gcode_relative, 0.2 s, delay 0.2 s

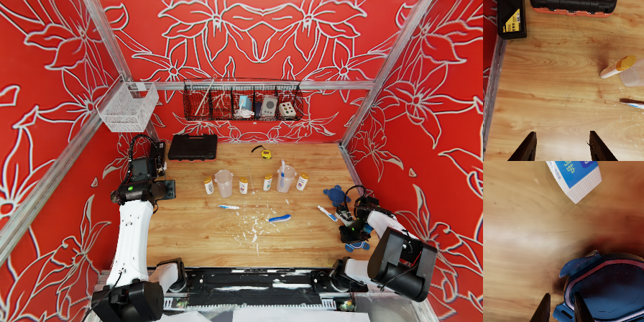R 153 -382 20, -1 2 -100, 19 -98 -2, 24. L 272 350 229, 56 6 -83, 9 -100 0, 49. Camera -128 62 873, 65 0 -76, 0 -100 0

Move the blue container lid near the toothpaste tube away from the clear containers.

T1 G91 G1 X16.6 Y-2.2 Z40.3 A-1.1 B-4.2 C-2.3 S24.5
T2 G91 G1 X29.1 Y-42.9 Z-4.2 A0.7 B4.5 C-9.8 S49.6
